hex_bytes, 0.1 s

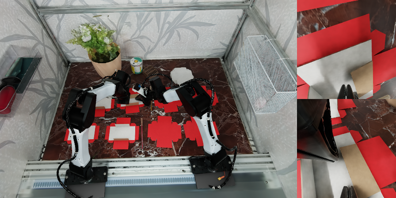R -84 887 573, -82 54 20, 24 2 97, 2. L -142 877 562, 19 94 27, 10 -29 95, 0. Camera 903, -1 84 54, 100 2 0

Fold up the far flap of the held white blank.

8048007FD800800800FB77FE8017FC800800800FFF
